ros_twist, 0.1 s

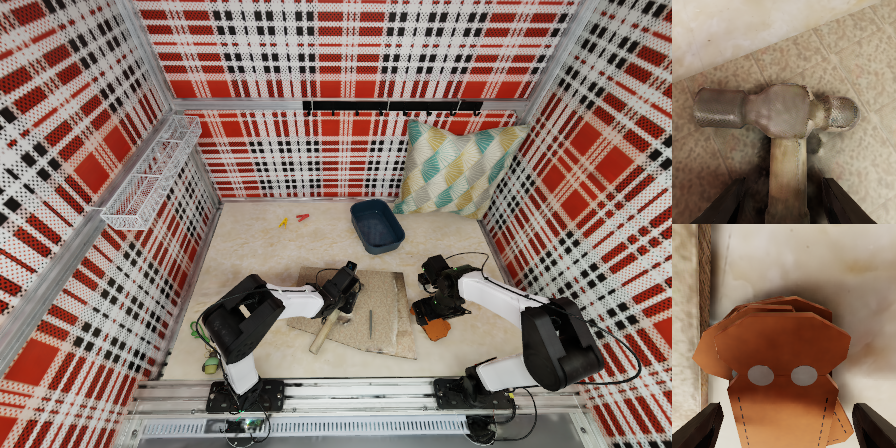R 205 -240 37, -1 -1 -100, 23 -97 0, 86. L 289 34 28, 50 -27 -82, -49 -87 0, 50. Camera -123 75 884, 64 -1 -76, -1 -100 1

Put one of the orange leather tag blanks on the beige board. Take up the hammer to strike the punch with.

right_twist: {linear: {x: 0.001, y: -0.007, z: -0.002}, angular: {x: -0.02, y: -0.03, z: 0.01}}
right_gripper: {position: 0.082}
left_twist: {linear: {x: 0.000, y: 0.000, z: 0.000}, angular: {x: 0.00, y: 0.00, z: 0.00}}
left_gripper: {position: 0.046}
